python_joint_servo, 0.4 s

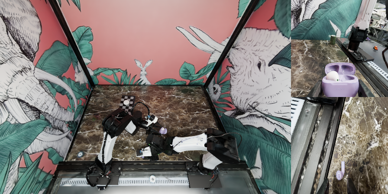R joints 71 94 42 -5 -18 -26, 67 57 40, -12 59 -80, 98 21 0, 25. L joints -35 123 43 76 76 -6, 209 -50 114, -38 -92 -1, -91 38 18, 49. Camera -121 62 880, 63 -1 -77, -1 -100 1
right.servo_j([1.235, 1.635, 0.728, -0.089, -0.320, -0.446])
right.gripper.move(0.025)
left.servo_j([-0.614, 2.138, 0.745, 1.332, 1.334, -0.111])
left.gripper.move(0.049)

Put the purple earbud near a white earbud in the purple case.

right.servo_j([1.239, 1.706, 0.720, -0.010, -0.306, -0.421])
right.gripper.move(0.026)
left.servo_j([-0.613, 2.138, 0.741, 1.332, 1.334, -0.111])
left.gripper.move(0.007)
